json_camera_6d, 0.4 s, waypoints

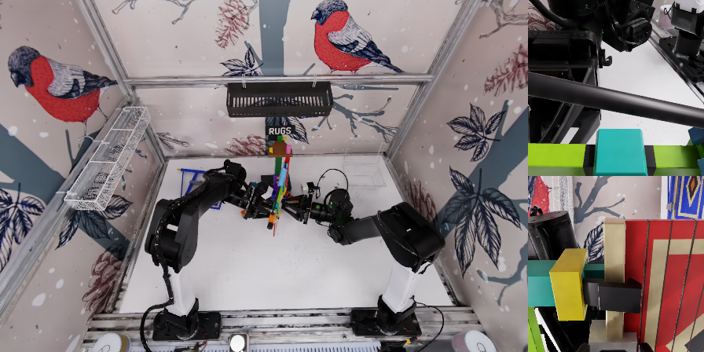R 73 99 837, -96 -19 20, 2 65 76, 25. L 33 119 797, 92 38 6, -26 74 -63, 26. Camera 876, -1 -65 -76
{"right": {"position": [0.073, 0.099, 0.837], "rotation": [0.274, -0.733, 0.623, 0.024, 0.652, 0.757], "gripper": 0.025}, "left": {"position": [0.033, 0.119, 0.797], "rotation": [0.282, -0.561, -0.778, -0.262, 0.735, -0.625], "gripper": 0.026}}

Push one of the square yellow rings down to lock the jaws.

{"right": {"position": [0.075, 0.098, 0.839], "rotation": [0.283, -0.728, 0.624, 0.019, 0.655, 0.755], "gripper": 0.000}, "left": {"position": [0.031, 0.122, 0.796], "rotation": [0.285, -0.559, -0.778, -0.263, 0.736, -0.624], "gripper": 0.000}}
